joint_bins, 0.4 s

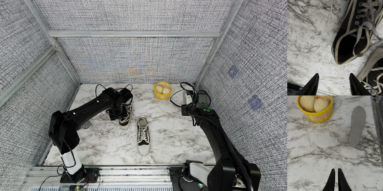R joints -7 71 54 -32 -4 -4, 343 -331 176, 64 0 -77, 0 -100 0, 4. L joints -36 110 96 -77 -6 -54, 299 106 134, 5 10 -99, 31 -95 -8, 51. Camera -59 -53 800, 64 -1 -77, -1 -100 0

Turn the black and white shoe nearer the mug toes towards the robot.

128 128 128 128 128 128 9 128 128 128 128 128 128 139
